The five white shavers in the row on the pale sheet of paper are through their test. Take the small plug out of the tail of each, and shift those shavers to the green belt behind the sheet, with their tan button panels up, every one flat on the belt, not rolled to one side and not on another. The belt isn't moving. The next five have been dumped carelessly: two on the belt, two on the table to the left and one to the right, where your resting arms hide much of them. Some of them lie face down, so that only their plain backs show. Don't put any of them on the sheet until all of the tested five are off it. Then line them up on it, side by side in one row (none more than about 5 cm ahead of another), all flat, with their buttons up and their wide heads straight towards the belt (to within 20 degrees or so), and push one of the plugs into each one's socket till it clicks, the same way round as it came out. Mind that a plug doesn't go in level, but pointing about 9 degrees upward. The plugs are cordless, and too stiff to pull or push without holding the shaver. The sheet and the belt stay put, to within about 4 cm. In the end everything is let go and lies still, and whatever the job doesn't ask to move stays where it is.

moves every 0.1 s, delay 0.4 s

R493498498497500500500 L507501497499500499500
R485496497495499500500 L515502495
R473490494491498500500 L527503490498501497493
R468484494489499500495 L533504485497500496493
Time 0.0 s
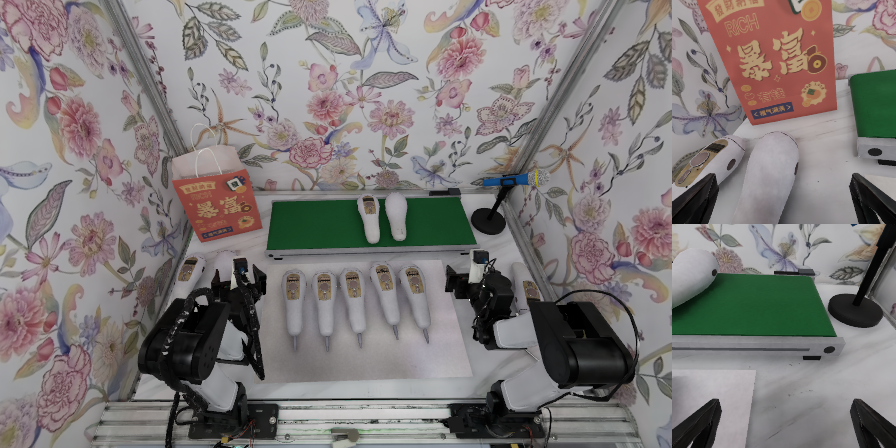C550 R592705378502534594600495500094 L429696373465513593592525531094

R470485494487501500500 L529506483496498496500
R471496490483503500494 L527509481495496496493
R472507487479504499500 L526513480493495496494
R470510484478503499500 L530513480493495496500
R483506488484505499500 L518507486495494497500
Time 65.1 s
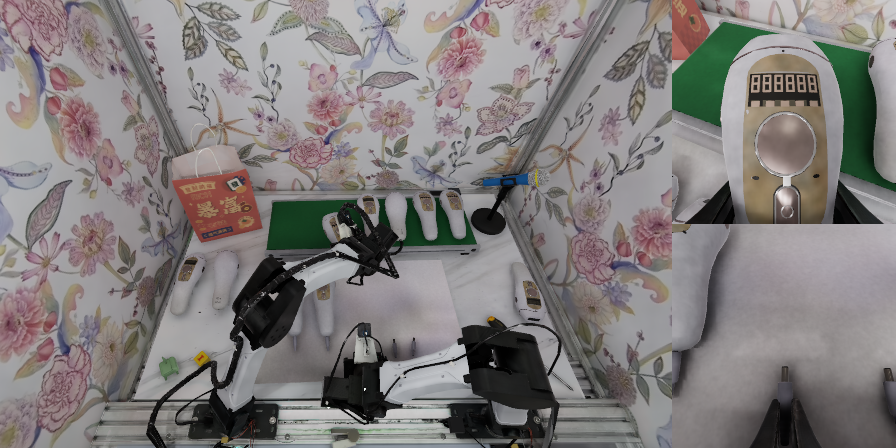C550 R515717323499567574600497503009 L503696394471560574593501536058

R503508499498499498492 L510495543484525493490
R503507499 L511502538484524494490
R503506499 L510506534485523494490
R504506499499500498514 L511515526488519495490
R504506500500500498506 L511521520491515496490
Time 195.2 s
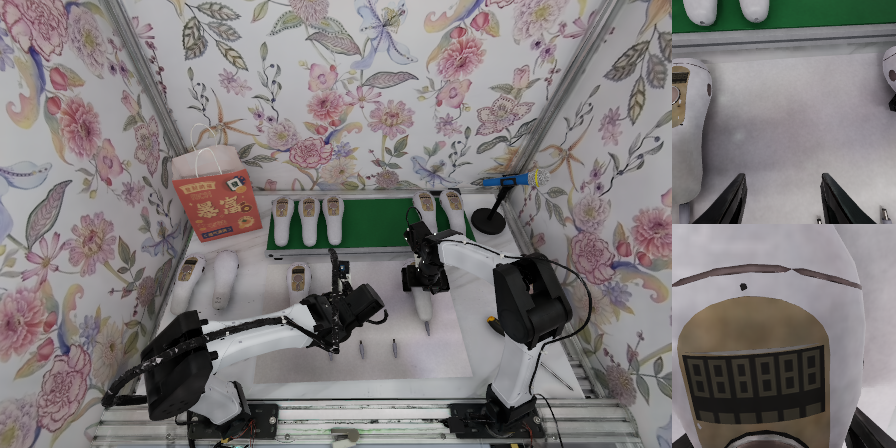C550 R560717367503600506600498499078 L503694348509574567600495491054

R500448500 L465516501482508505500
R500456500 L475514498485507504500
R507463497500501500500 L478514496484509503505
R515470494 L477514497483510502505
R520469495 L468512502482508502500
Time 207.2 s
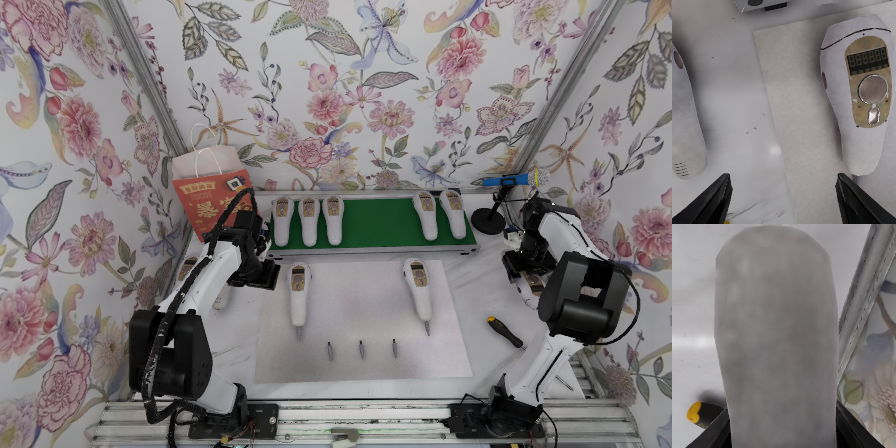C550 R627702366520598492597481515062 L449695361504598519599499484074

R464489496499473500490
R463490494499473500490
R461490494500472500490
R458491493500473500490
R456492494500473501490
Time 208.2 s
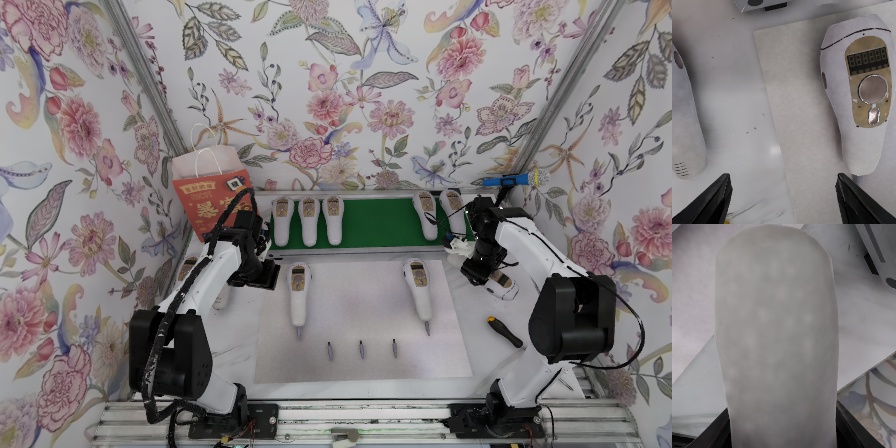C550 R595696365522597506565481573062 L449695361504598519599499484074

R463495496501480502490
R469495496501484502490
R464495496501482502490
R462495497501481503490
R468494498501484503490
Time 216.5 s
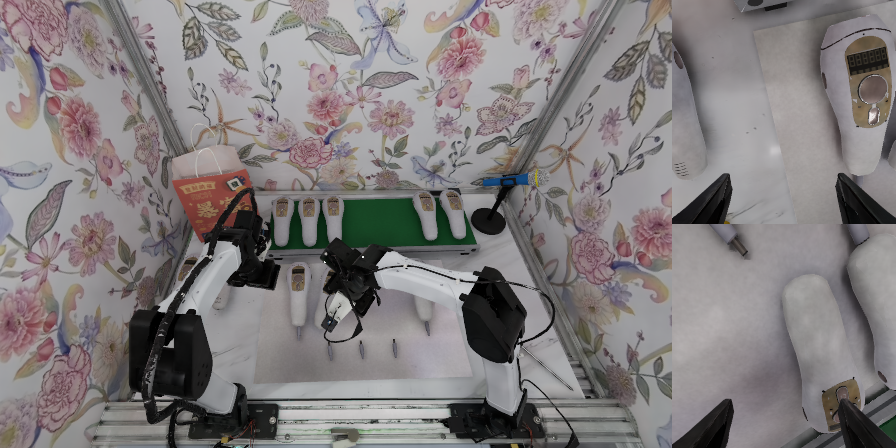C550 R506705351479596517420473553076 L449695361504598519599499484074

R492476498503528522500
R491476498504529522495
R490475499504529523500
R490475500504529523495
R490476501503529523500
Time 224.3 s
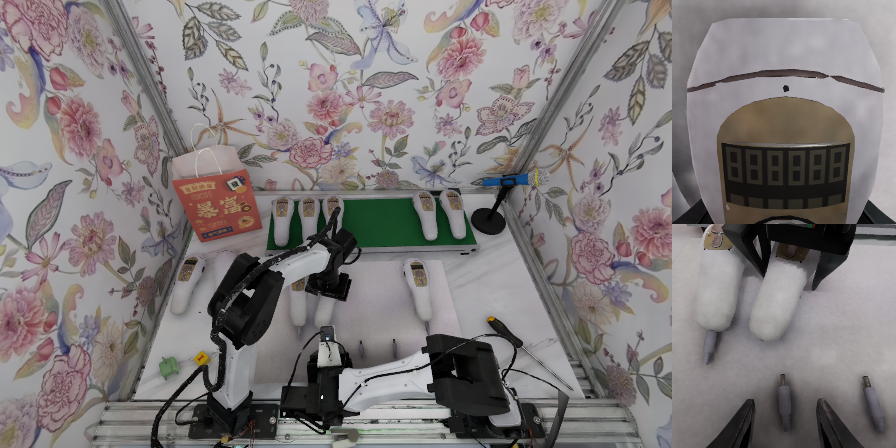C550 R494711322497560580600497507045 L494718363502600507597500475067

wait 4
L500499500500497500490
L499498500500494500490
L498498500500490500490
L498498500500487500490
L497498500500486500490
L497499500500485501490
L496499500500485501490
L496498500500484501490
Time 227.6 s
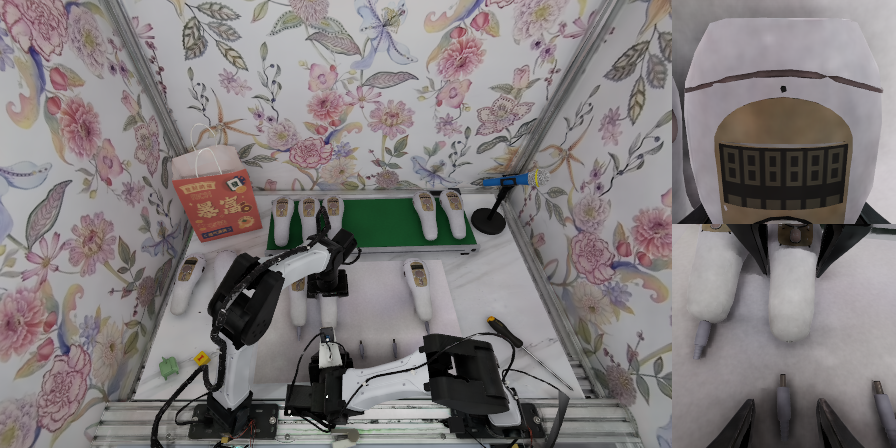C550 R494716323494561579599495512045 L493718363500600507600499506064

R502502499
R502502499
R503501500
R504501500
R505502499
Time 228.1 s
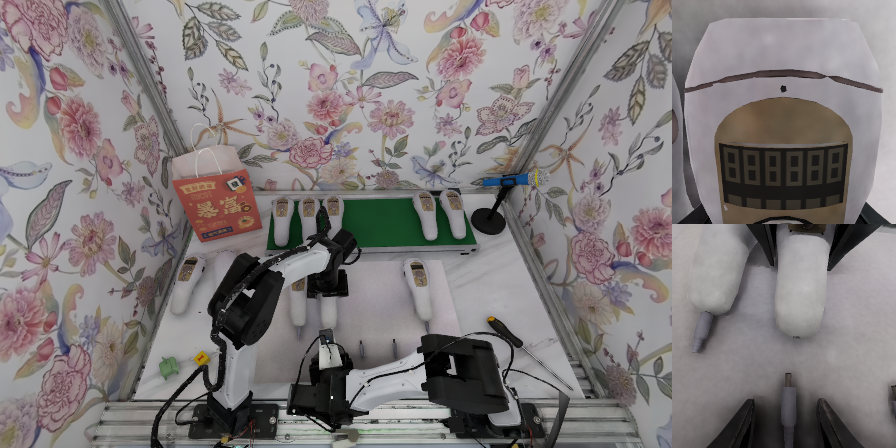C550 R493719323490561579599496516045 L493718363500600507600500506064

R505501499
R505501499
R504500499
R503499499
R503499499
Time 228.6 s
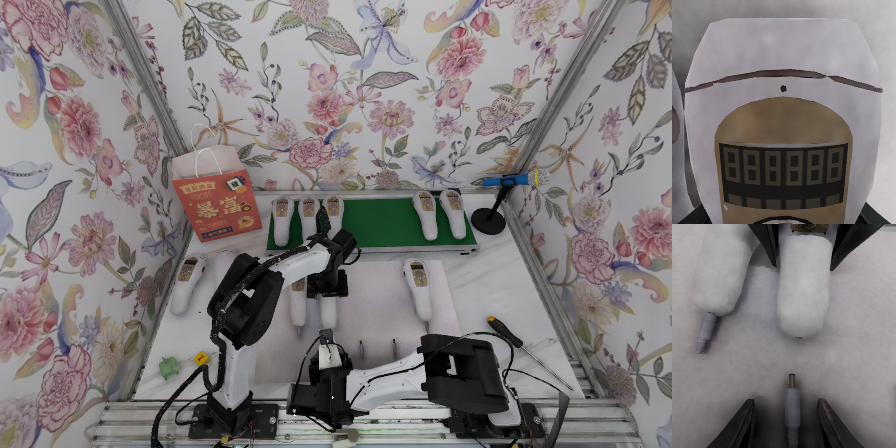C550 R493719323489560579599498516045 L493718363500600508600500506064

R502499499
R502499499
R502499500
R502499500
hold
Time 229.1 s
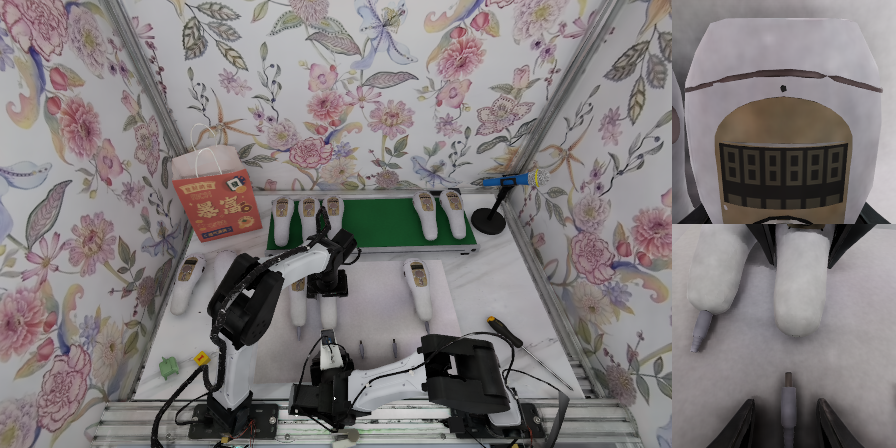C550 R494720323488560579599498516045 L493718363500600508600500506064

hold
hold
hold
hold
hold
R499499500500500500479
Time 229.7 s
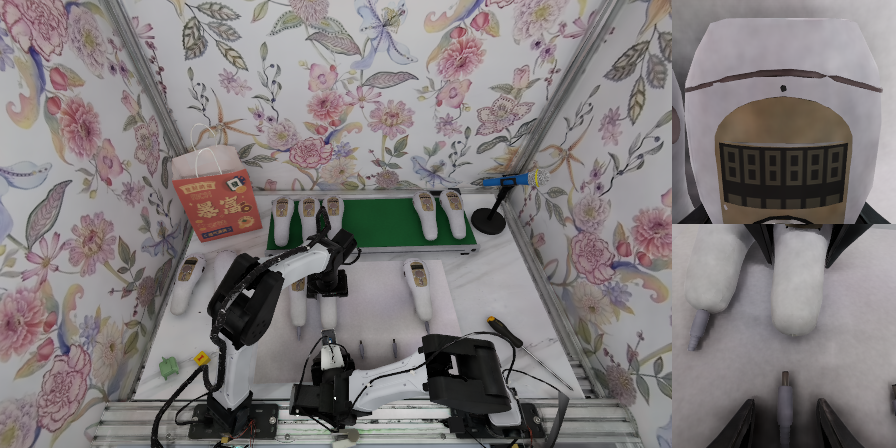C550 R494720323489561579599498516045 L493718363500600508600500506064

R499499500500500500479
R499499500500500500488
R498499500
hold
R498499500
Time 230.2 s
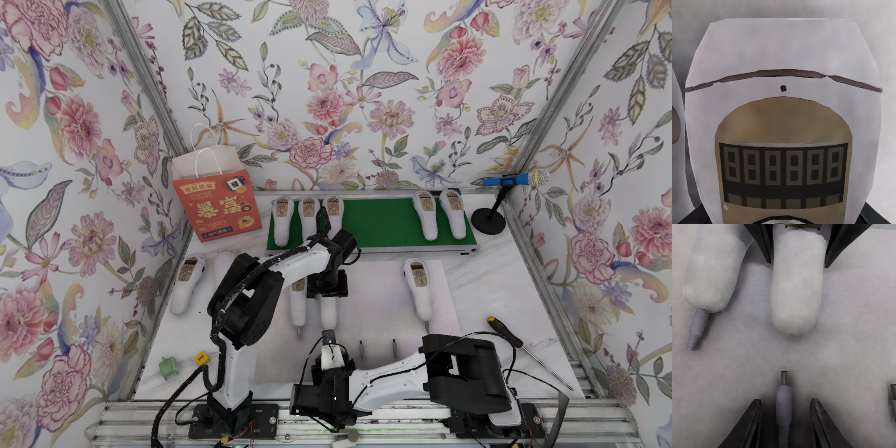C550 R494720323489561579599497516036 L493718363500600508600500506064

R498499500500500501476
R498499500500501501476
R498499500500501501491
R498499500501500501492
R497499500501500501492
R497499500
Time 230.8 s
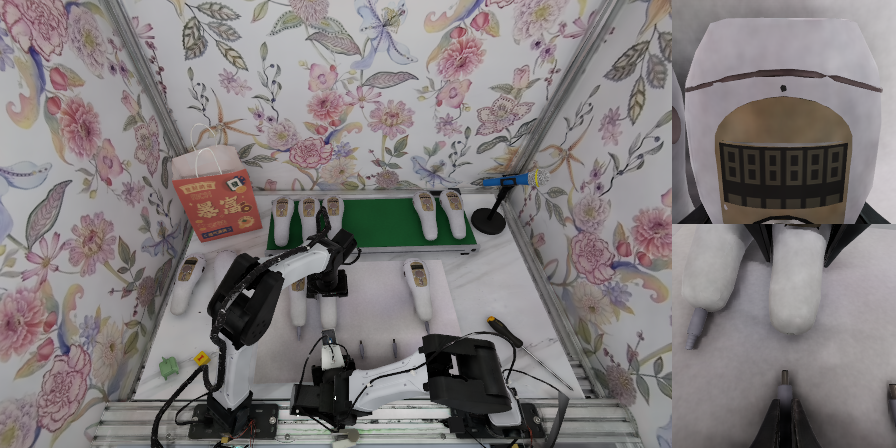C550 R495720323489561579599497516009 L493718363500600508600500506064

R497496500
R497494500
R498493504503503501492
R499492507506505501492
R500495511508507501492
R503500513510507500492
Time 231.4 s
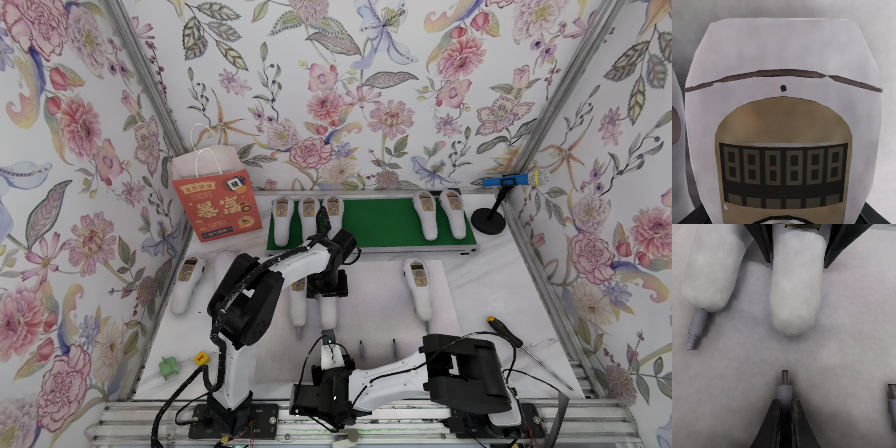C550 R494719323489561579599496516009 L493718363500600508600500506064

R506507514511508498492
R507509515511508497492
R506506512509507498492
R506503512508505499492
R506501511507505499492
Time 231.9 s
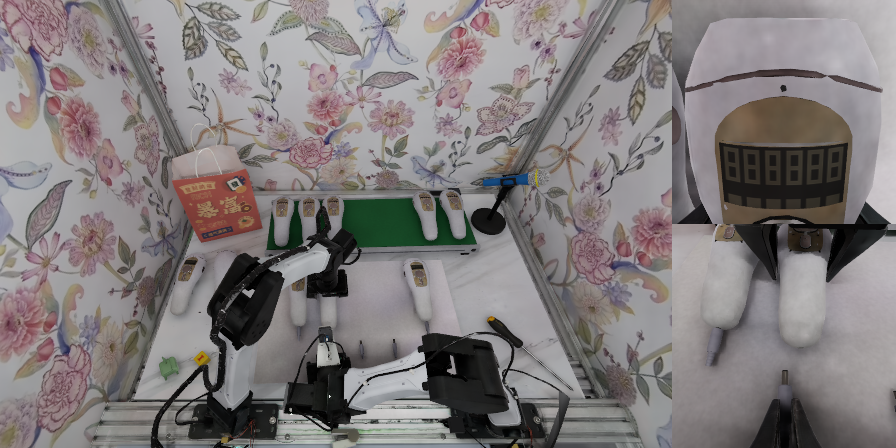C550 R492716324490558581599500512009 L493718363500600508600500506064

R505502511506504498492
R504503509506503498492
R505504507505502497492
R505504506505502497492
R505504506504502497492
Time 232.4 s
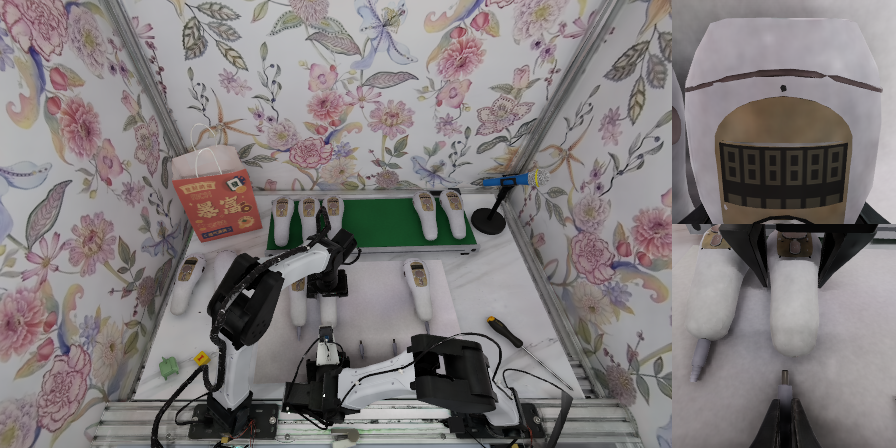C550 R492718327494553585600499507009 L493718363500600508600500506064

R505504505504502497492
R505504504503502498492
R503501503
R501499502
hold
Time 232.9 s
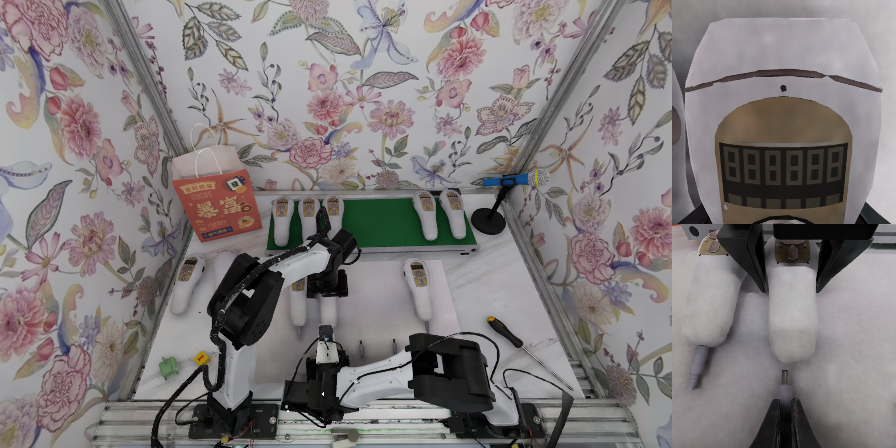C550 R492718328496551586600498506009 L493718363500600508600500506064

hold
hold
hold
hold
hold
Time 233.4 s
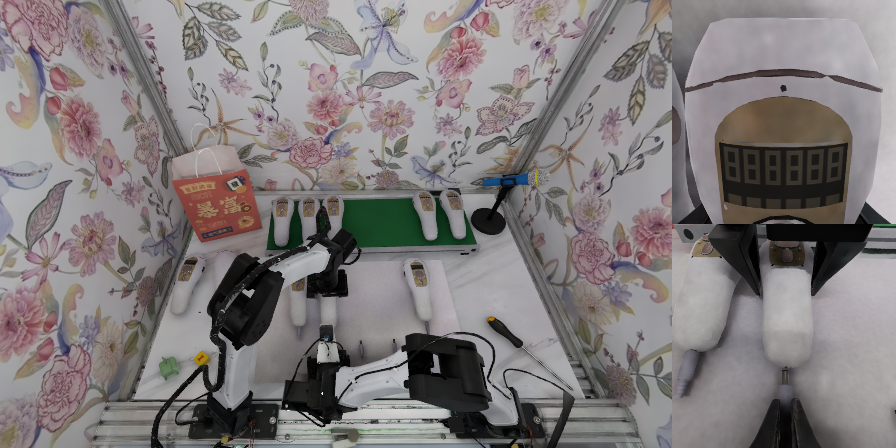C550 R493718330498549587600497504009 L493718363500600508600500506064

R500502500
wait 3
R500501501
hold
R500501502
R501501502
R501501502499500500491
R502501502
R502501502499500500491
R502501502
R503501503499501500491
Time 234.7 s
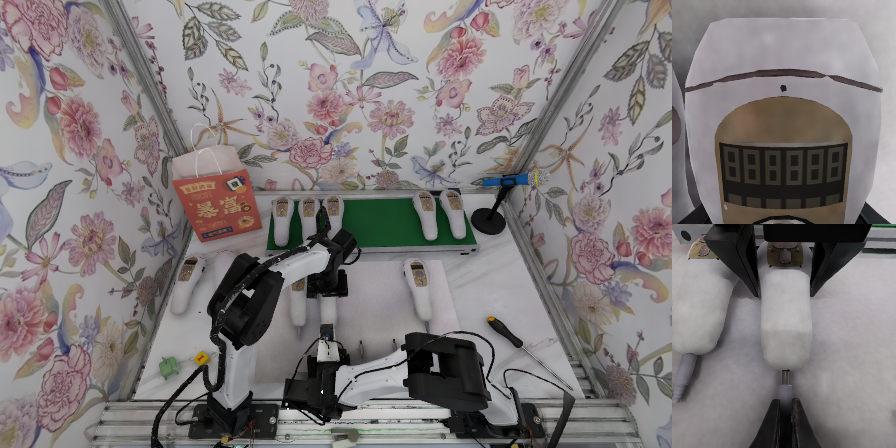C550 R493718330498549587600498504009 L493718363500600508600500506064

R503501503
R502501502
R502501502
R502501502 L499500498
R502501502 L499500498
R502501502 L499500498
R502501501 L499500498
R502501501
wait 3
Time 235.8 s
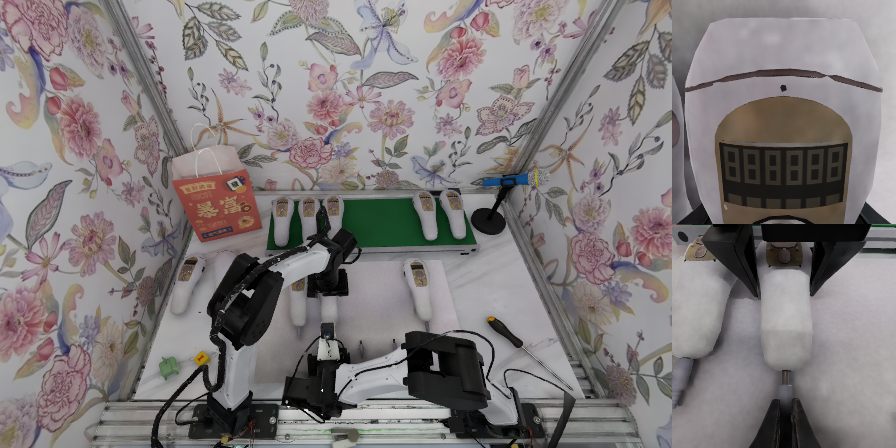C550 R494718331499549587600498503009 L493718364500600509600499506064

hold
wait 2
R499499498
R499499498
R501492511504501501491 L498503490495500502490
R502485523508504503491 L496506480491501503490
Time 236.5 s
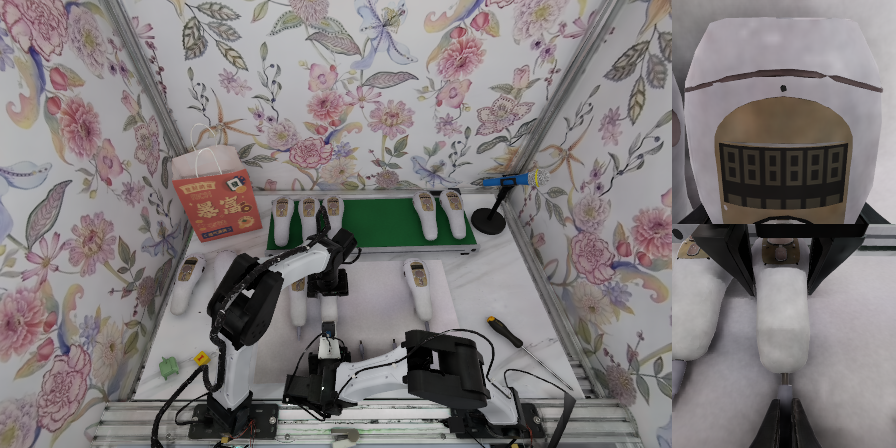C550 R494719332499550587600498502009 L493718364500600509600499506064

R503479529510506504491 L494508472487501504490
R504473532512508505491 L492511463483502504490
R505469534514509505491 L490514452478503505490
R506465536516510506491 L489518442474503506490
R507463538518511507491 L488519437472503507490
R508460540519512508491 L488521431470503507490
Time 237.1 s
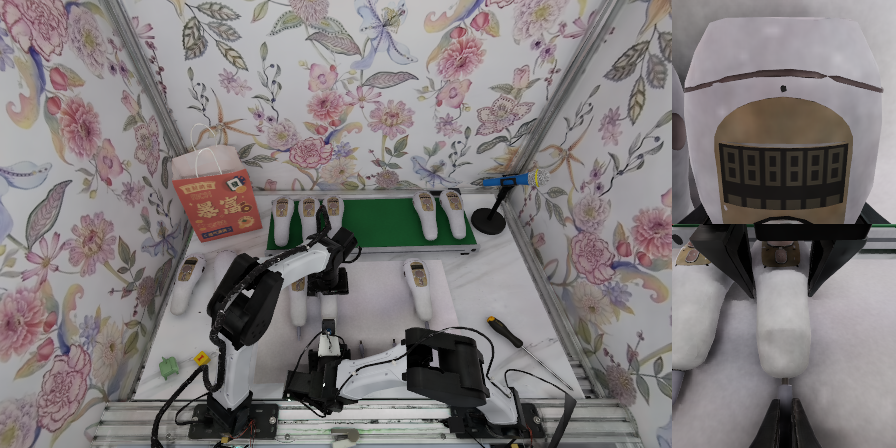C550 R494719334499549587600498502009 L493718365500599511600499506064

R508460538519512508491 L487520431469503507490
R508460537518513508491 L487521430469503507490
R508460536518513508491 L487521429469503507490
R508460536518513508491 L488521429469503507490
R508460535518513508491 L488521429469503507490
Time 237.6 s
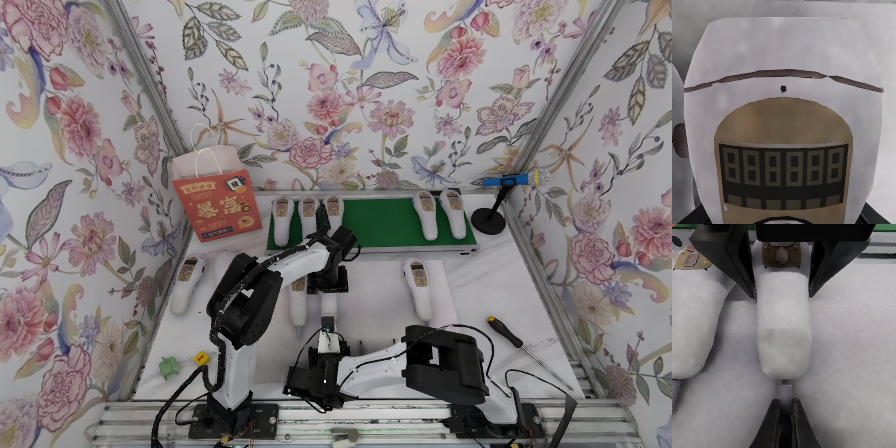C550 R494719336499548588600497502009 L493717367500599513600499506064

R508460535518513508491 L487521429469503507490
R508460535518512508492 L487521429469503507490
R508461535518512508491 L487521430469503507490
R508461534517512508491 L487520430469502508490
R508461534517512508491 L487520430469502508490
R508461534517512508491 L487520430469502508490
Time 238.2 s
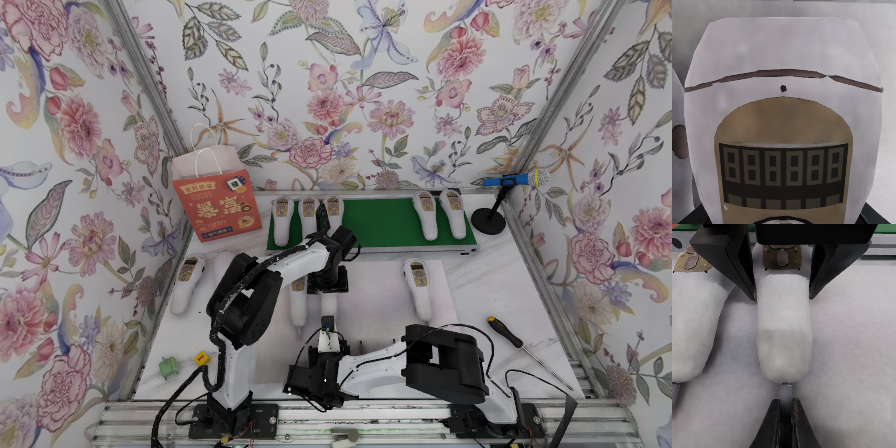C550 R494718336499547588600498502009 L493717366501599512600499506064

R508461534517512508491 L487521430469502508490
R508461534517512508491 L487520430469502508490
R500500500500500500491 L500500500500500500490
hold
R501499502 L500501498
R501498503 L500501497
R499498501501500501507 L501502503501500500490
R497497498 L503502510504499499490
R496497497500499501521 L503502513505499499515
R495496496500499502521 L504503516506499498515
R496496497500499501513 L504502513505499499514
R497496498 L505502509504500499500
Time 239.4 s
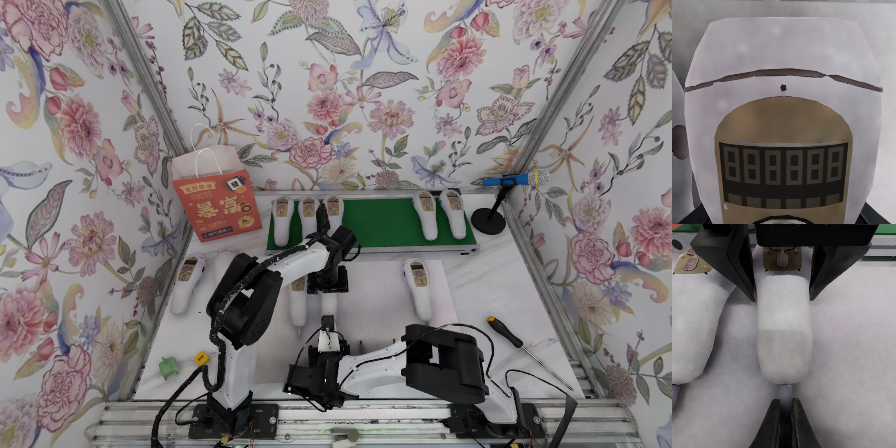C550 R494718336499547588600498502009 L493717367501599512600498505064

R497493497 L504498507503500499500
R498490495 L503494505
R498481491 L503479505502500499500
R499471486500500501500 L503466504501500499500
R498460482 L503450505
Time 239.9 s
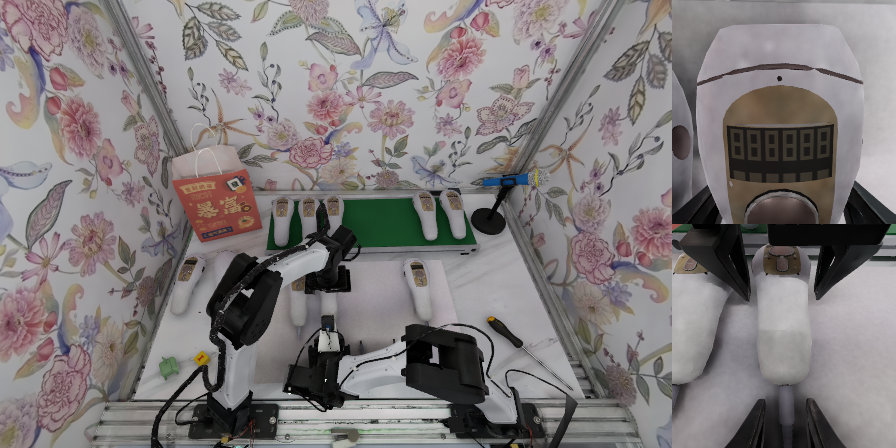C550 R494718336499547588600498502029 L493717367501599512600498505078

R495452479501500504500 L501442501
R495455482502500504500 L492447498499500501500
R498463487502501502500 L484456496497500502500
R501474492 L484476496496500503500
R500481495 L472493498496500503500
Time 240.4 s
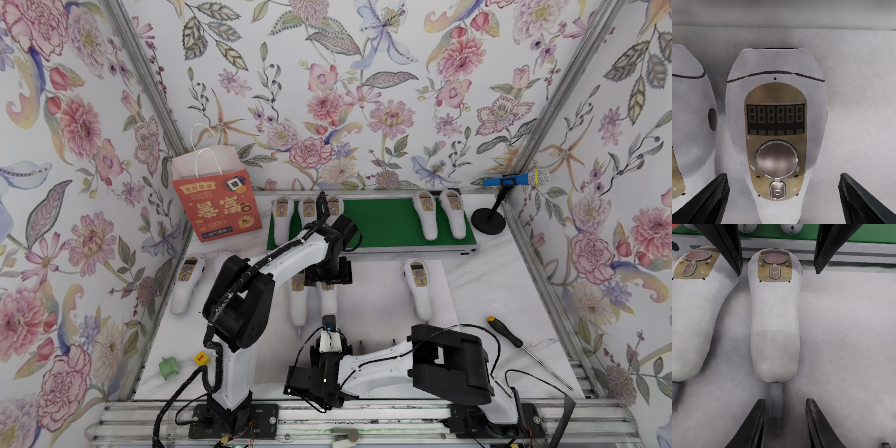C550 R495714334501548588600495502029 L494705368502599514600497505078

R499484496502500502500 L464503501497501502500
R496484496502500503500 L464506503
R495484496503500504500 L462508505
R494483497503500504500 L463512507
R494484497503500504500 L460515508
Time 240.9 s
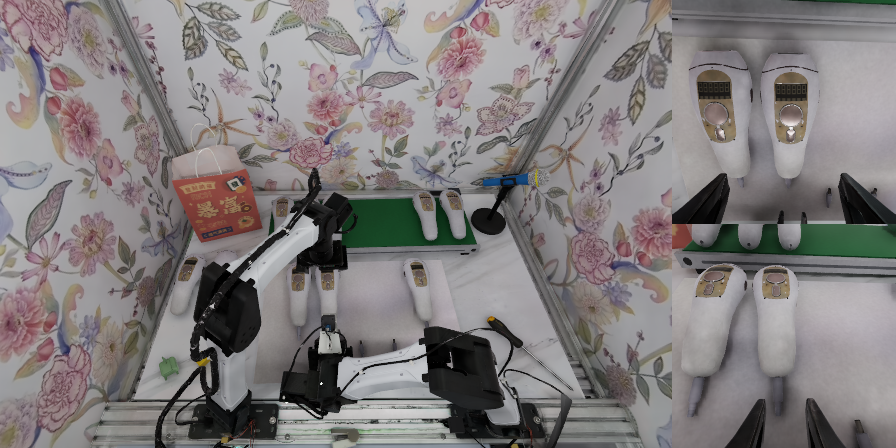C550 R496707331502549587600494501029 L489689366502599512600498506078

R495487498502499503500 L459516512502502500500
R498493499 L460515514503503500500
L461515514503503500500
R500502500 L460515514503503500500
R500503500 L459515514503503500500
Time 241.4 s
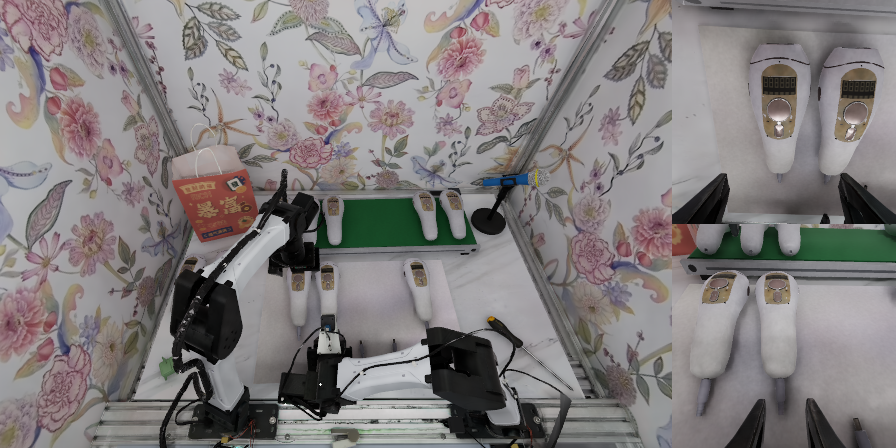C550 R495704330501547588600497501029 L471690365500600508600499508078

R500503500 L459515514503504500500
R500503500 L458515513503504500500
R500503500 L458516513503504500500
R500503500 L458516513503504500500
R500503500 L458516513503504500500
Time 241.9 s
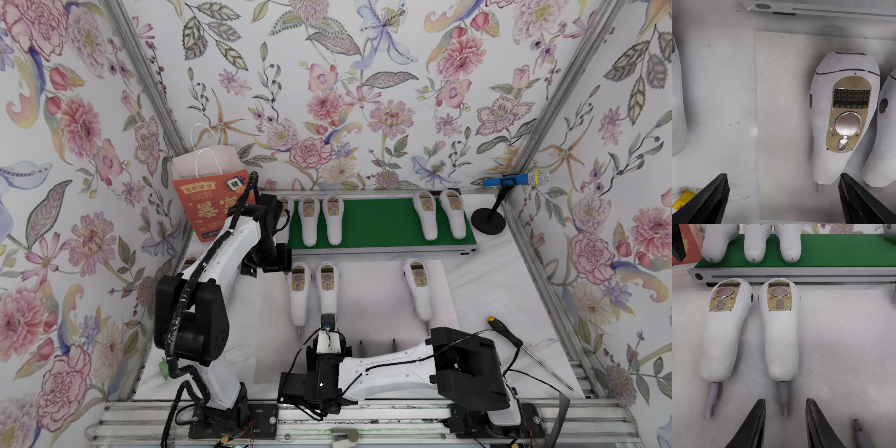C550 R494702330500546589600498501029 L454693367499600507600500509078

R501503500 L457517513503504500500
R501503500 L458519513502504500500
R501503500 L471519511501504500500
R502503500 L475521512501504500500
R502503500 L477521513501504500500
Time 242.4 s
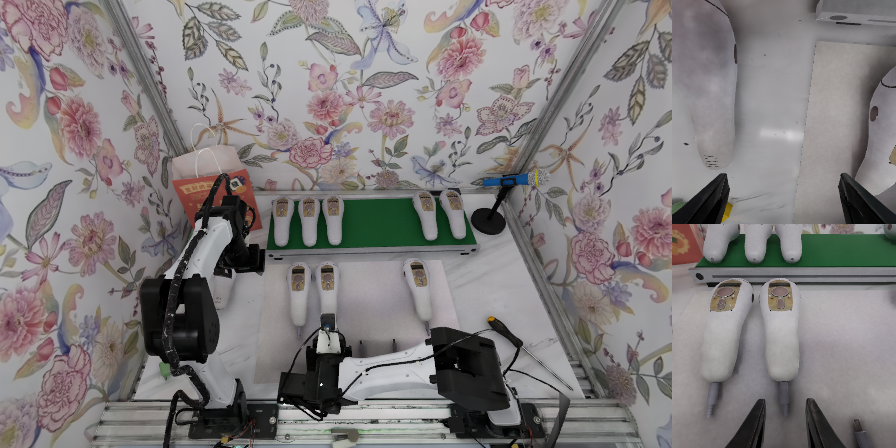C550 R494702330500546589600498501029 L436695368499600507600500509078

R501503500 L476521513501503500500
L475520512
L480518513
L484516514
L486515514
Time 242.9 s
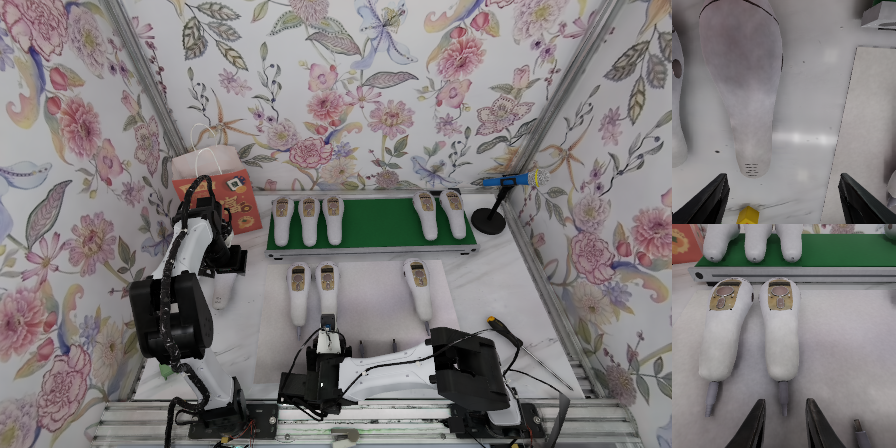C550 R494702330500546589600498501029 L424696368500600508600500508078

L486514515
L486514515
L486514515
L486514514
L489513514
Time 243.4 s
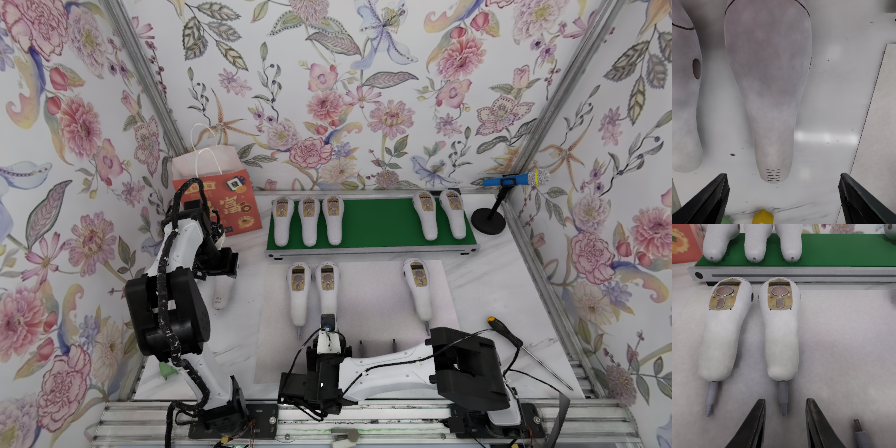C550 R494702330500546589600498501029 L418698368500600507600500507078

L491513514
L493512514
L494513514
L494513514
L494513514
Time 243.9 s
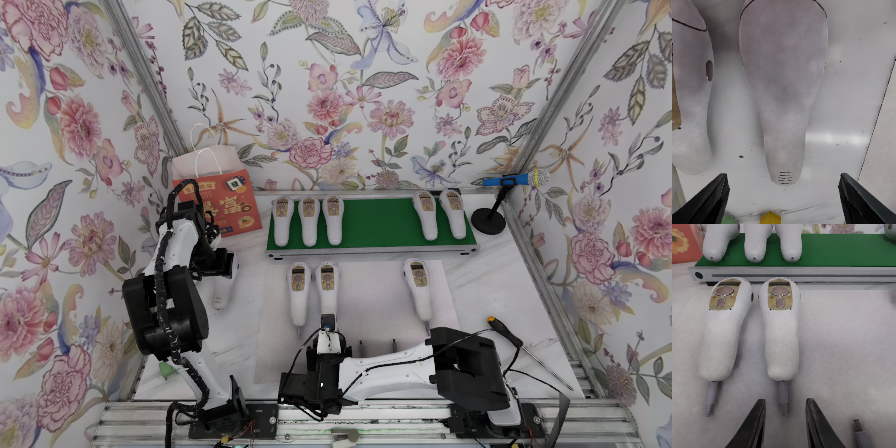C550 R494702330500546589600498501030 L415699368500600507600500506078

L495511512
L496505509
L498501506
L499499503
hold
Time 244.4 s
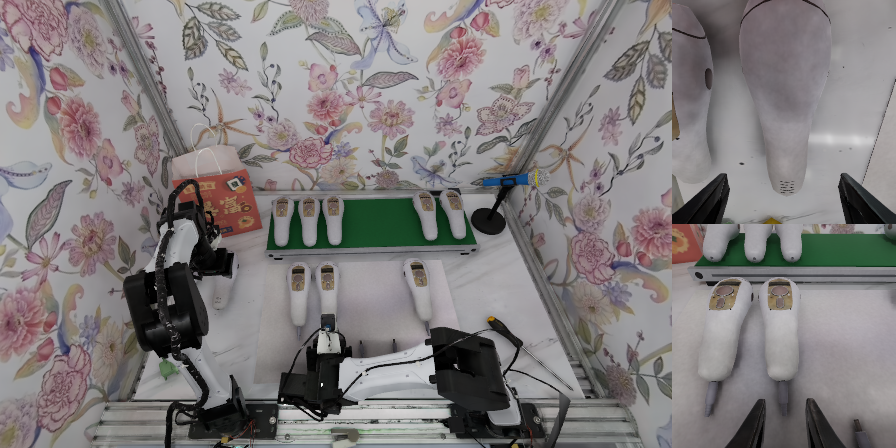C550 R494703330500546589600498501030 L415701370500600507600500506078

hold
hold
L502506495498499500500
L504512492
L505527489
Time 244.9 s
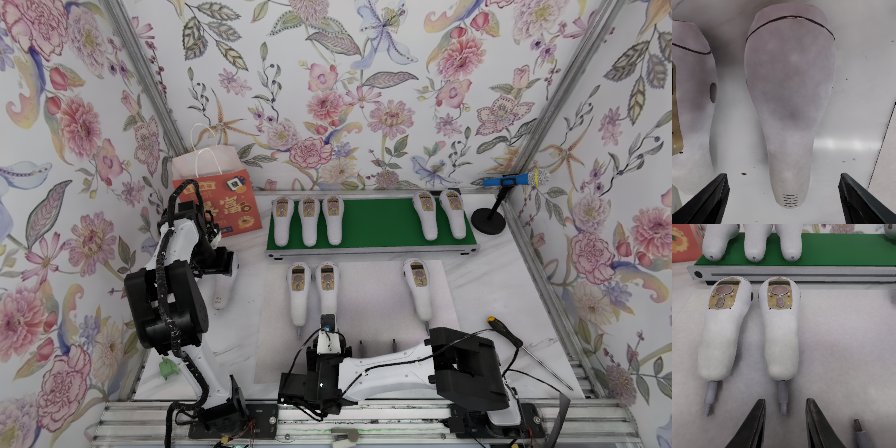C550 R494703330500546589600497501030 L414702372500600509600500506078

L507540486
L506542490
L503539499
L500529505503499501500
L501524504
L502514501
L503508499
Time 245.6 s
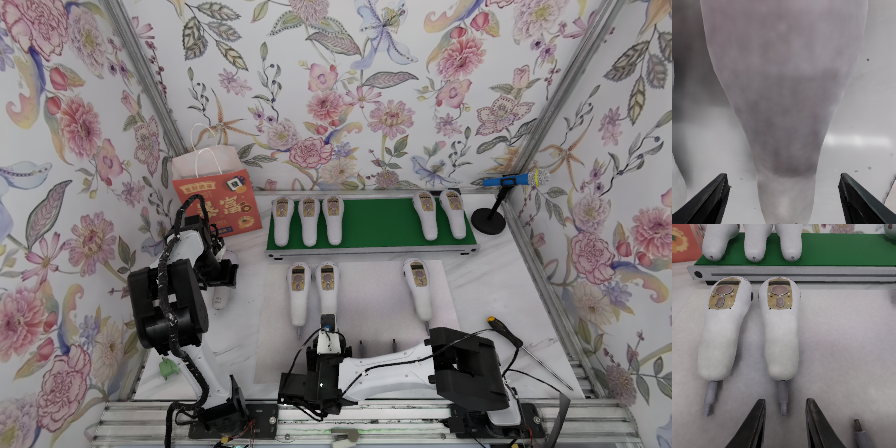C550 R494703330500546589600497501030 L415713368501600506600499506078

L503506497
L504506495
L504506494
L504505494497499500492
L502503496498499500492
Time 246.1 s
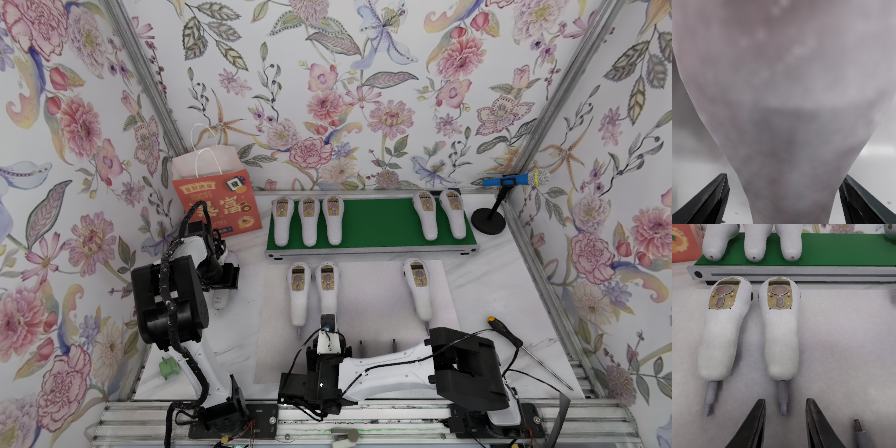C550 R494703330500546589600497501030 L414718370499599510600500506078

L502502497499499500495
L501502497
L500501498
hold
L499499501500500500463
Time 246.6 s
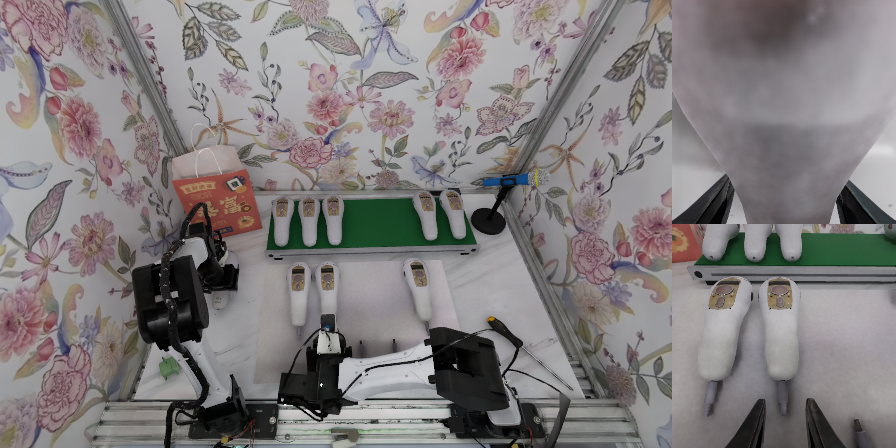C550 R494703330500546589600497501030 L415720369500600509600500507071

L499499501500500501463
L499499501500500500481
L499498501500500501485
L499498501500500501485
L499499501500500501485
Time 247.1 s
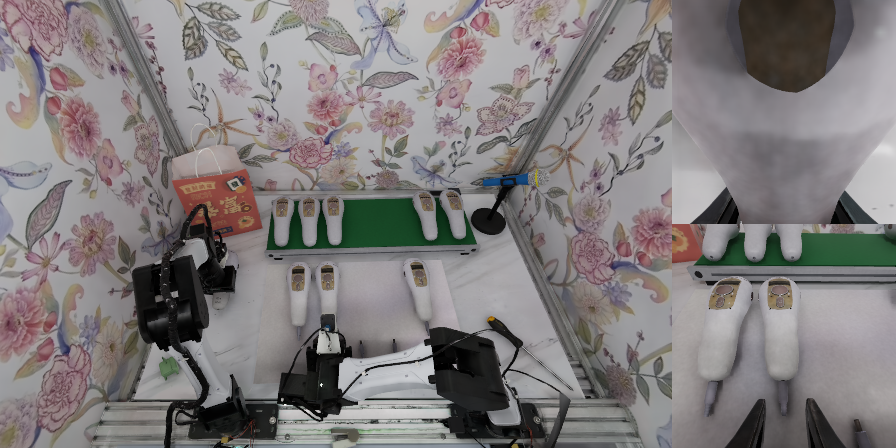C550 R494703330500546589600498501030 L415720368500600508600499508052

L499498501
hold
L500498501
L500498501
R502499502499499502500 L500490501
R503498504498498504500 L500482501
R506496507495496508505 L499467503
R509492509494494511505 L499455504
R507484512493494515500 L499450504
R503480513493492518505 L503445500503500499490
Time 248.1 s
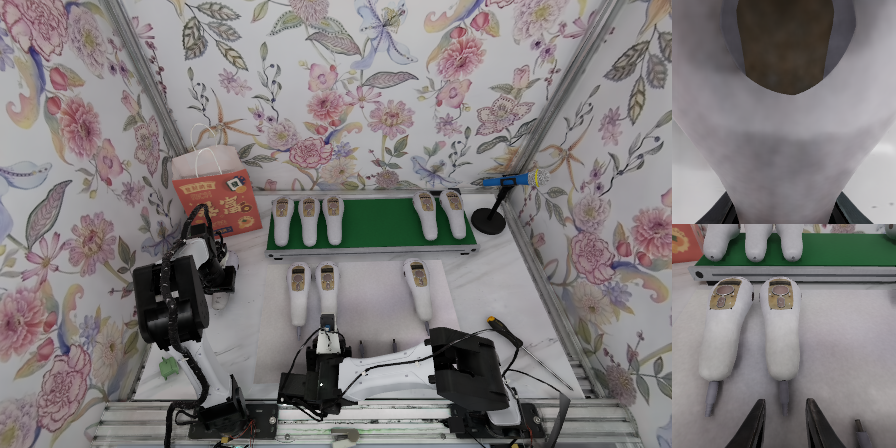C550 R494703330499547588600498502030 L415720368500600506600500508050

R501483513492491520505 L507443497503501497490
R501486511492491518500 L509448496503501497490
R500485513491489520500 L522456495503501490490
R499483513491487522500 L536463493502501484490
R502482514490486524509 L548471493502501478490
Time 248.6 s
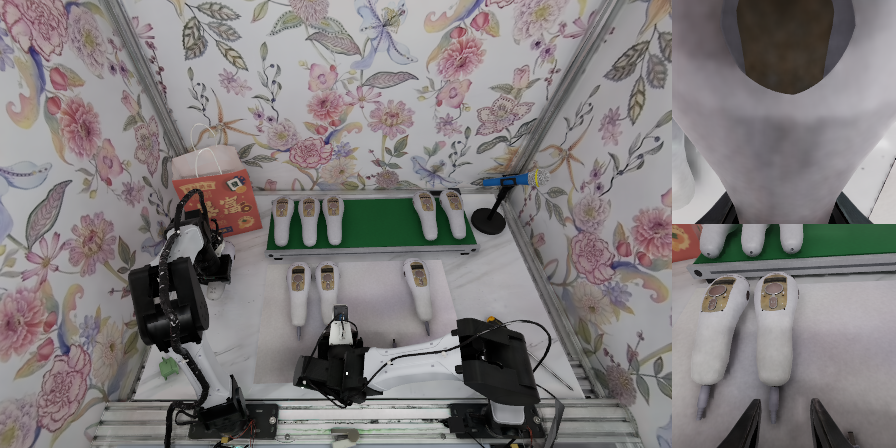C550 R499703334490553584599507507037 L415707370500600505600500508050

R499479514490486525509 L554475494503501475490
R493480508493487522505 L545478495504500479490
R493480507493487522500 L546478497505500478490
R495481506493486522500 L548478497505500476490
R497482506494488520500 L543480497505500479490
